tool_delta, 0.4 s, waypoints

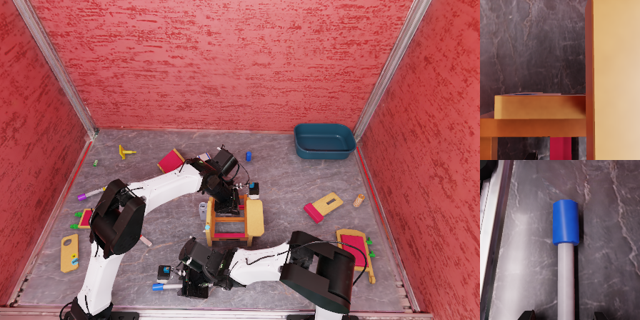R -149 854 221, -63 78 -4, -5 1 100, 34. L 9 810 455, 48 88 -1, 1 -1 -100, 29. Camera 872, 2 78 63, 100 -2 0

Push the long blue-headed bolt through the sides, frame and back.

R502502504499500499501 L500500500500500501501
